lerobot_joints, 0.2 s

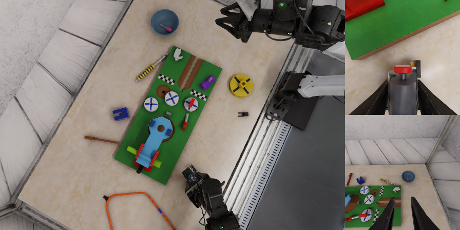R joints 0 62 62 -29 0 1, 352 -307 299, 88 0 -48, -1 -100 -2, 33. L joints -47 62 21 -22 -11 -20, 180 158 30, 45 -21 -87, -42 -91 0, 50. Camera 318 72 845, 6 -12 -99, -89 -46 0
{"right_j1.pos": -0.3, "right_j2.pos": 62.0, "right_j3.pos": 61.5, "right_j4.pos": -28.6, "right_j5.pos": -0.4, "right_j6.pos": 0.9, "right_grip.pos": 35, "left_j1.pos": -47.5, "left_j2.pos": 61.5, "left_j3.pos": 20.9, "left_j4.pos": -22.0, "left_j5.pos": -10.7, "left_j6.pos": -20.1, "left_grip.pos": 54}

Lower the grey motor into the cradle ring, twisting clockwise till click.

{"right_j1.pos": 0.1, "right_j2.pos": 62.0, "right_j3.pos": 61.7, "right_j4.pos": -29.0, "right_j5.pos": -0.8, "right_j6.pos": 0.8, "right_grip.pos": 35, "left_j1.pos": -47.5, "left_j2.pos": 61.1, "left_j3.pos": 21.5, "left_j4.pos": -22.8, "left_j5.pos": -10.8, "left_j6.pos": -20.0, "left_grip.pos": 8}
